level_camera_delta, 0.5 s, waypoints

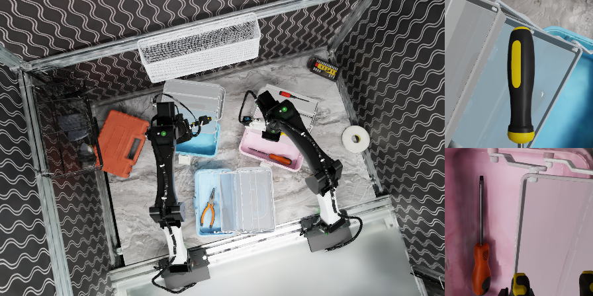R 187 1109 254, -1 100 -6, 27 6 96, 12. L -137 1073 273, 26 90 35, 32 26 -91, 3. Camera 1246, 0 98 17, 100 0 0

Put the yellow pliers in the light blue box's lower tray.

R500492501503500500488 L500503500499500500497
